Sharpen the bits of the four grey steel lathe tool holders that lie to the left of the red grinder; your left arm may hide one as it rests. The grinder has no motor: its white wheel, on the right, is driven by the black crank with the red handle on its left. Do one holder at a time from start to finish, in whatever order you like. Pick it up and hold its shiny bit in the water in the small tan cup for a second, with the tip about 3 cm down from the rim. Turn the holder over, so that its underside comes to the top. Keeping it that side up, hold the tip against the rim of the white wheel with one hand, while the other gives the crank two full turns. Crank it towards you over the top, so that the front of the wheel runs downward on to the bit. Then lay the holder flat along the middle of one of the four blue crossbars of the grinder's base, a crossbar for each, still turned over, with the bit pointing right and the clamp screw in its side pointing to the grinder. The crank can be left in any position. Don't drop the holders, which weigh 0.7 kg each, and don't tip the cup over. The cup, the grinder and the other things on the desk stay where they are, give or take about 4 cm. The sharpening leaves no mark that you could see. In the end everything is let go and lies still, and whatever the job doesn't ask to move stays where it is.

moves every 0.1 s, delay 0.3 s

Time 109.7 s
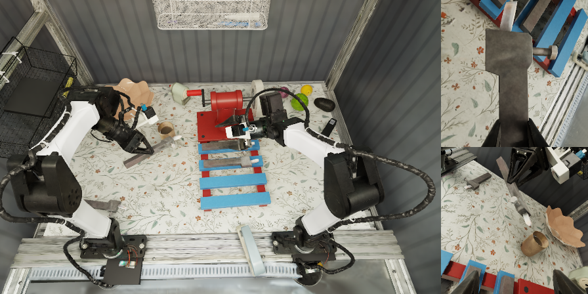C557 R497662366404527499484447583062 L443672359560580495558453433024

R498507501497499502500 L511467520484476485490
R498509501496499501500 L511467520484476485490
R498509501496499501500 L511466520484476484490
R499508501496500500500 L511465520484476484490
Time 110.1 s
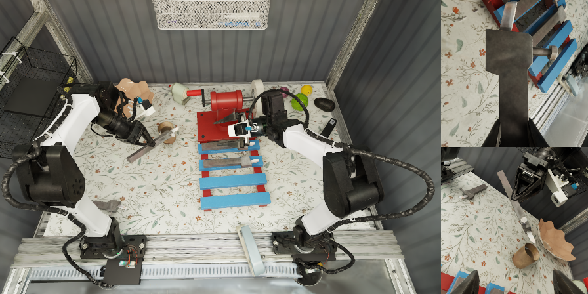C557 R496659366402519496485442580062 L444670365564577496568441457024

R499506500 L511465520484476484490
R500502500 L510465520484476484490
L510465520484476484490
L510465520484476484490
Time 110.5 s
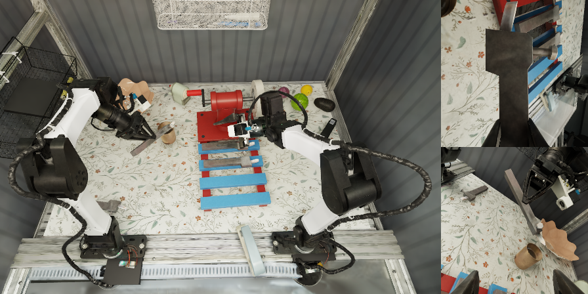C557 R496661367402519495486444582062 L444668370567574497573433484024

L510464521485476484490
L510463522485477484490
L510463523486476483490
L509463524486476483490
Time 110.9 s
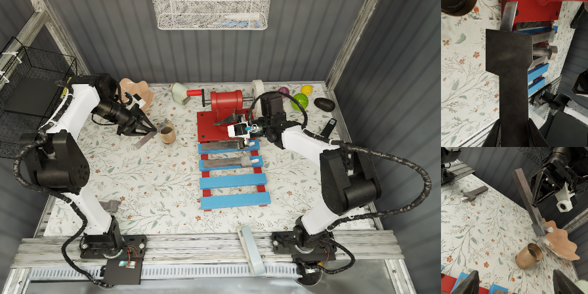C557 R496661367402518495486445582062 L444667375571571499570430514024

L509463523486476483490
L509462524486477484490
L509461525487477484490
L509461525487477484490
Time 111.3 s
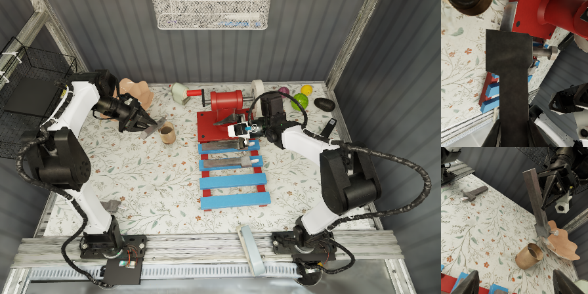C557 R496661367402518495486445582062 L444665379573568502561433542024

L509461525488477483490
L508461525488477483490
L508460526488477483490
L508459527489477484490
